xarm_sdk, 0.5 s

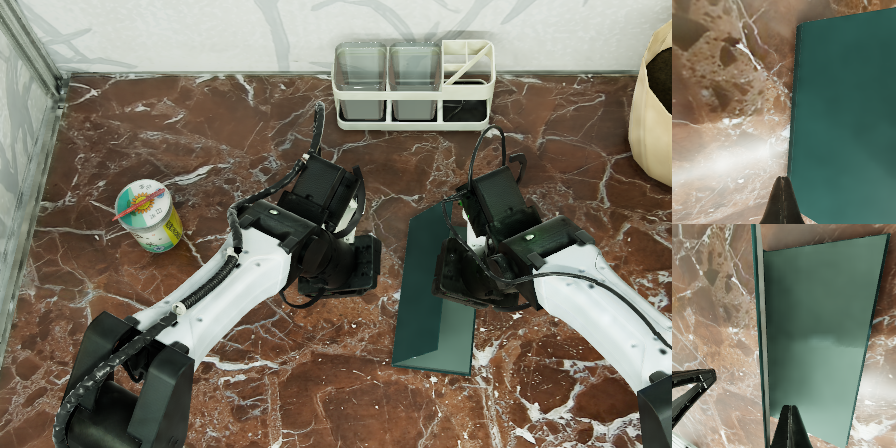R 383 -46 78, 17 42 -89, -8 -90 -43, 0. L 389 55 70, 12 -41 -90, -4 -91 41, 0. Camera 0 -3 1043, 43 10 -90, 6 -100 -8
right.set_servo_cartesian([382.7, -45.9, 78.2, -154.1, -7.0, -8.4])
right.set_gripper_position(0)
left.set_servo_cartesian([389.4, 54.9, 70.0, 155.5, -7.4, 0.7])
left.set_gripper_position(0)

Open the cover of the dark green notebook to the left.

right.set_servo_cartesian([386.8, 14.8, 98.7, -145.1, -7.5, -9.4])
left.set_servo_cartesian([404.7, 158.6, 157.5, 166.7, -9.5, -12.4])
left.set_gripper_position(3)
